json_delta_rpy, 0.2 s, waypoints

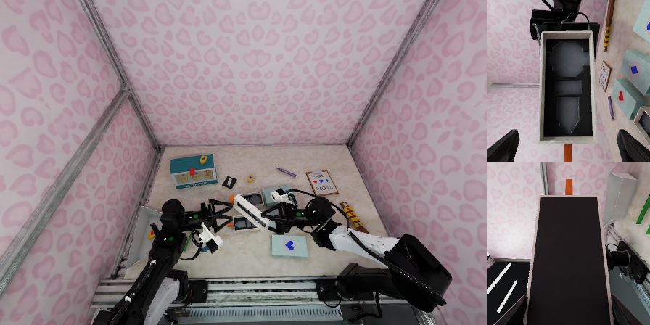R 177 -4 235, -6 100 4, -2 4 -100, 69. L 202 116 239, 24 -97 -5, -2 4 -100, 91. Camera -112 66 893, 64 0 -77, -1 -100 0

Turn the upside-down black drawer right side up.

{"right": {"grip": 0.30}, "left": {"position": {"x": 7.9, "y": -7.8, "z": 1.3}, "rotation": {"roll": -0.4, "pitch": 0.1, "yaw": -0.3}, "grip": 1.00}}
